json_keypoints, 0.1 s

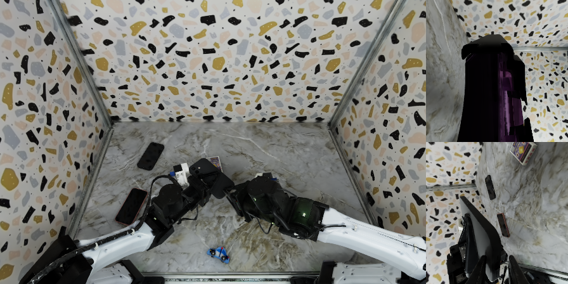R 211 3 247, 60 59 -54, -39 -38 -84, 25. L 274 43 243, 70 -71 -2, 2 0 100, 9. Camera -138 62 889, 65 -1 -76, 0 -100 1
{"right": {"points": [139.3, -67.8, 311.9, 219.4, 11.9, 265.7, 202.1, -5.2, 228.0]}, "left": {"points": [190.3, 128.7, 245.2, 274.8, 43.1, 257.5, 274.2, 43.2, 228.6]}}

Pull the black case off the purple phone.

{"right": {"points": [139.0, -68.2, 313.0, 213.9, 7.4, 256.7, 206.3, -0.2, 239.9]}, "left": {"points": [190.0, 128.1, 245.0, 275.1, 43.3, 252.4, 274.7, 43.4, 232.4]}}
